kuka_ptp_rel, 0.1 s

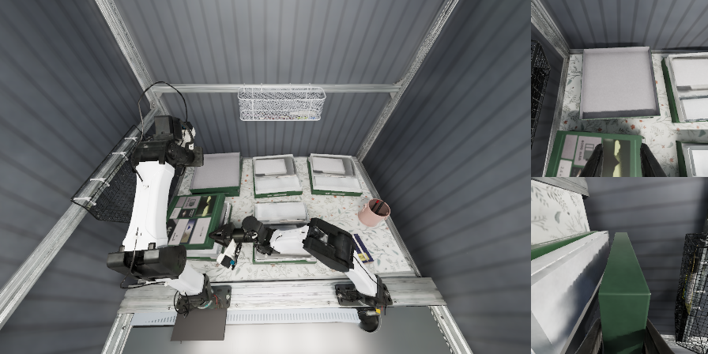R joints 65 131 76 48 -23 -88, 192 278 124, 2 99 -13, 11 13 99, 30. L joints 4 95 116 -68 2 2, 416 331 349, 67 2 -74, 2 -100 0, 29. Camera -46 68 798, 63 0 -78, -1 -100 -1

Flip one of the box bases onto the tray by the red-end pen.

R: GRIP(0.0)
L: GRIP(29.7)
